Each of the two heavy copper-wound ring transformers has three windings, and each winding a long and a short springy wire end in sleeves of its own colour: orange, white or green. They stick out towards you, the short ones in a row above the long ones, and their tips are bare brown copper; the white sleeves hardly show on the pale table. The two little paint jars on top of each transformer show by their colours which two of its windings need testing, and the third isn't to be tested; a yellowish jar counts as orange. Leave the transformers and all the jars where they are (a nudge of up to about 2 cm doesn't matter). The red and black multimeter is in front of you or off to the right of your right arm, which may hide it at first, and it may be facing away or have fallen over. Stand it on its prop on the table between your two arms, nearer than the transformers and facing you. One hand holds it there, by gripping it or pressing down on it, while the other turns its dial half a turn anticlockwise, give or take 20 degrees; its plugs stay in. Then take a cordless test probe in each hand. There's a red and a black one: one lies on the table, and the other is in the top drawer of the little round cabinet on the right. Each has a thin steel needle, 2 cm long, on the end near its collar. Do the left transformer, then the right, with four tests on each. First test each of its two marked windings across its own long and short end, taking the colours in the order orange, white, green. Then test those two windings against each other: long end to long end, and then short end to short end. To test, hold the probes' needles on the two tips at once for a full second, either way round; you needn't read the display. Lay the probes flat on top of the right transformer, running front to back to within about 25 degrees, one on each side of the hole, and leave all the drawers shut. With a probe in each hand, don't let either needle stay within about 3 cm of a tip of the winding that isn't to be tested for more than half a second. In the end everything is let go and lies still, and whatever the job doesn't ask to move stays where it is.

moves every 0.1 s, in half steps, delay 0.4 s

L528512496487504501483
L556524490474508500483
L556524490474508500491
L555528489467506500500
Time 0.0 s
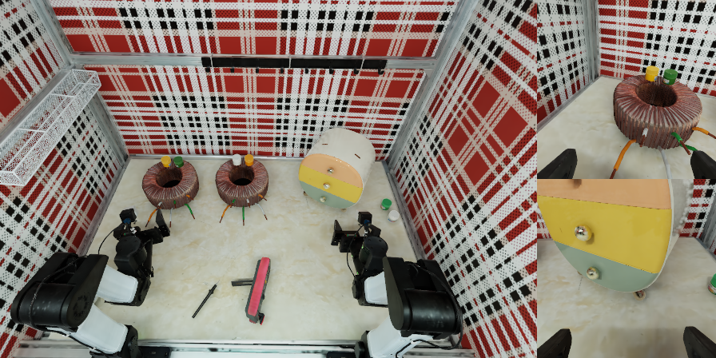C549 R567692375499523597600500501086 L405684377476506597597495524086

L557540489459502503500
L544532491465500501500
L552530485463502502500
L551536479457500504500
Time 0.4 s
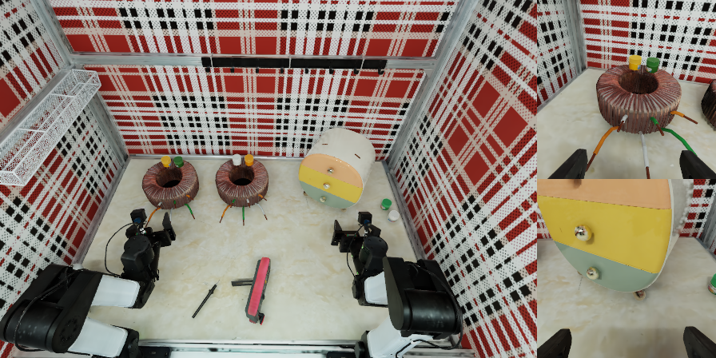C549 R567692375499523597600500501086 L414686375483514597598497518070

L543526482463500502500
L551520479463502502500
L554524473457500504500
L544518476464500504500
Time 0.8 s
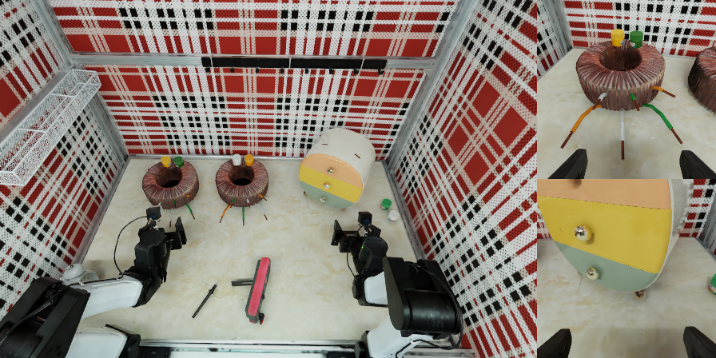C549 R567692375499523597600500501086 L424690373487530594599501513070

L552512474462502503500
L549520466458500505500
L544518469461500506500
L554516465459502507500
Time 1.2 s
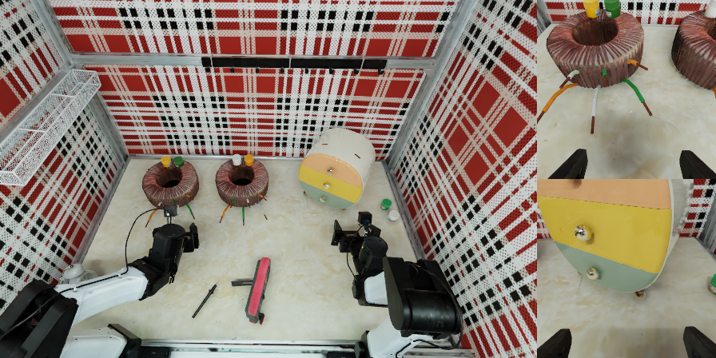C549 R567692375499523597600500501086 L435692371493546588600504506070

L552518459455502508500
L548514464459502507500
L554510458458504505500
L555512453454504506500
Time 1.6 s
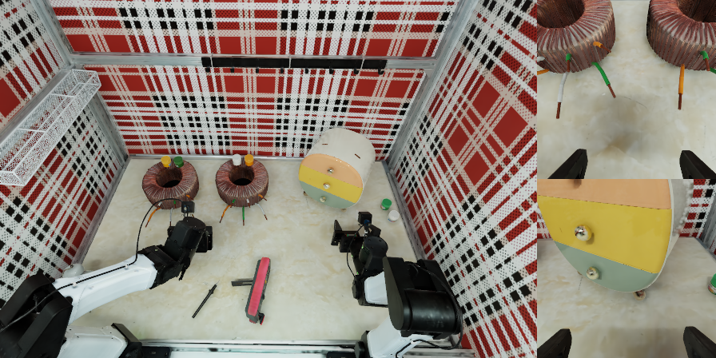C549 R567692375499523597600500501086 L446692368497560580600504501070

L552510455458506505500
L557506452457506504500
L556506447454506506500
L552504452458506505500
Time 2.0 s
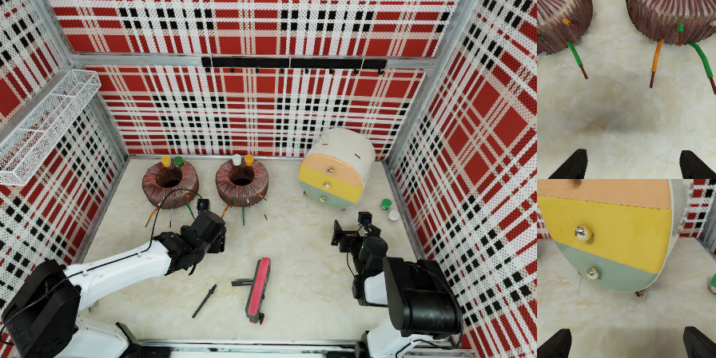C549 R567692375499523597600500501086 L456693364498573568600506496070

L555502448457506506500
L553502442453506509500
L549500447458506508500
L551498443455508508500
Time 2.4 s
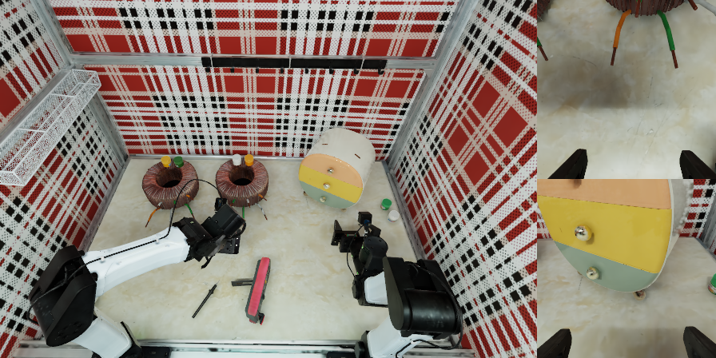C549 R567692375499523597600500501086 L468692359501584554599505490070

L544498439456508509500
L544496443456506509500
L525500451466504510500
L514500455470502509500
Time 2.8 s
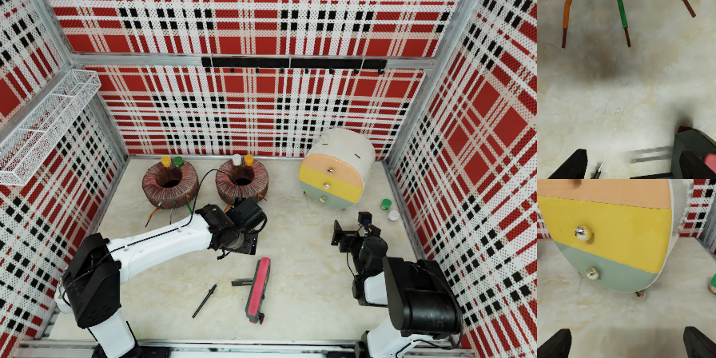C549 R567692375499523597600500501086 L480691355504592538599503483070

L508500457473502510500
L515496464475502509500
L514498467477502508500
L508500469479502509500
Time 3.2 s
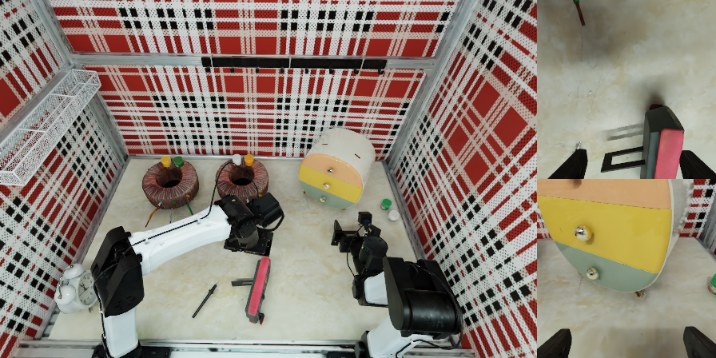C549 R567692375499523597600500501086 L489689350505597524598500479070

L502502470480502510500
L503502472482502509500
L504500473484500508500
L503500475484500508500
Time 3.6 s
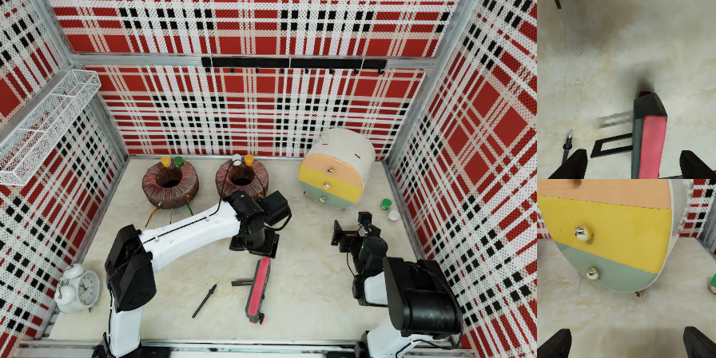C549 R567692375499523597600500501086 L494688347505599515597498477070

L499500477487500509500
L495502482488500508500
L489504483491500508500
L489504486491498508500
